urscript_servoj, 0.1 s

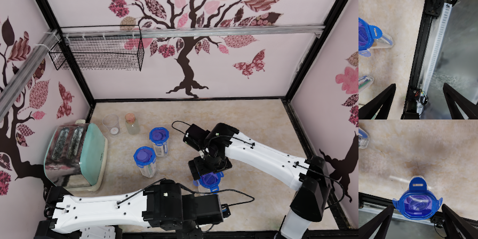R joints 53 101 93 -78 3 34, 213 -42 168, 9 2 -100, 31 -95 0, 91. L joints -87 81 83 -78 -2 -9, 17 25 219, 5 -24 -97, -98 -20 0, 91. Camera -125 51 882, 64 1 -77, -1 -100 -2
servoj([0.9192, 1.7548, 1.6173, -1.3567, 0.0573, 0.5909]) # right
rq_move(1) # right
servoj([-1.5187, 1.4180, 1.4464, -1.3558, -0.0291, -0.1503]) # left
rq_move(4) # left

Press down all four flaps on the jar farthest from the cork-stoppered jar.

servoj([0.9312, 1.7607, 1.6288, -1.3649, 0.0583, 0.6092]) # right
rq_move(2) # right
rq_move(0) # left
